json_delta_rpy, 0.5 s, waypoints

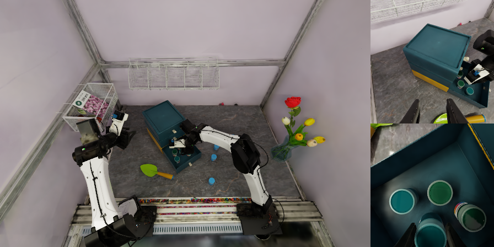R 320 75 61, -3 43 -90, 100 8 1, 32. L 281 306 331, 75 -42 -51, -48 -88 1, 34. Camera -126 70 891, 62 -2 -78, -2 -100 1

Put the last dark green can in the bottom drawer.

{"right": {"position": {"x": 0.1, "y": -0.1, "z": -17.8}, "rotation": {"roll": -0.6, "pitch": 1.0, "yaw": 0.1}, "grip": 0.29}, "left": {"position": {"x": 0.0, "y": -0.1, "z": 0.0}}}
